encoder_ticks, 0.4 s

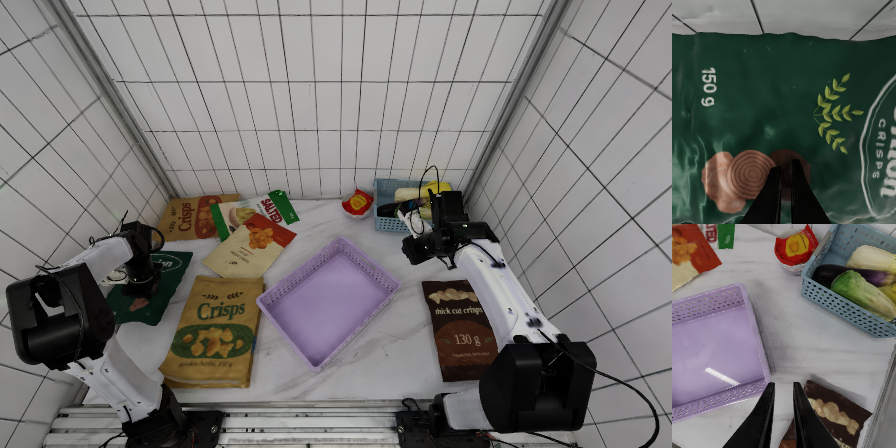R joints 1 86 76 -49 -13 -20, 376 -257 195, 49 24 -83, 43 -90 -1, 21. L joints 21 109 75 -52 -19 -70, 318 486 58, -3 34 -94, 100 2 -3, 6. Camera -54 -65 801, 65 0 -76, 0 -100 0
2064,3029,2914,1492,1898,1821,21,2287,3284,2905,1456,1826,1256,6

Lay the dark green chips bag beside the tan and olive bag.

2064,3029,2914,1492,1898,1821,21,2317,3127,2720,1506,1845,1299,3
